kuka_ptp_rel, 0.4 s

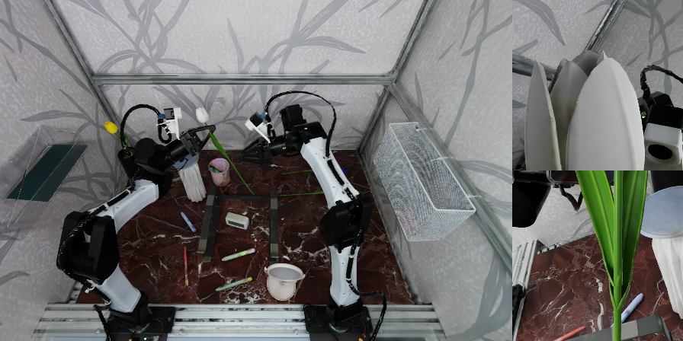R joints 18 120 129 -65 -67 -29, 392 -15 339, -6 95 -32, 92 -7 -39, 30. L joints -12 98 71 52 45 -52, 440 82 405, 47 -83 28, -80 -27 54, 0. Camera -119 -54 885, 64 0 -77, 0 -100 0

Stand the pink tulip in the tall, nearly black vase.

R: PTP_REL {A1 -5.42, A2 -5.88, A3 -4.51, A4 -5.20, A5 15.59, A6 20.02}
R: GRIP(36.8)
L: PTP_REL {A1 4.82, A2 1.59, A3 20.69, A4 -26.28, A5 -11.09, A6 12.34}
